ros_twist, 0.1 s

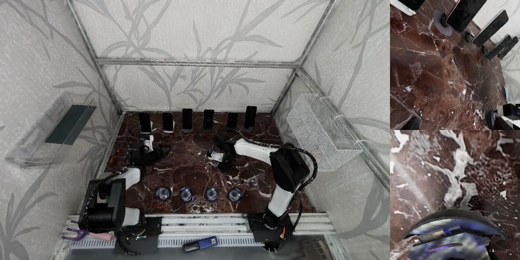R 268 -128 29, 1 1 -100, 85 -52 1, 57. L 344 196 112, 67 -63 -40, -10 -61 79, 72. Camera -122 76 854, 63 -5 -78, -4 -100 3

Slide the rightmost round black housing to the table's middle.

right_twist: {linear: {x: 0.066, y: 0.125, z: -0.001}, angular: {x: -0.02, y: 0.02, z: -0.25}}
right_gripper: {position: 0.051}
left_twist: {linear: {x: -0.034, y: -0.047, z: -0.010}, angular: {x: -0.39, y: 0.20, z: -0.28}}
left_gripper: {position: 0.072}
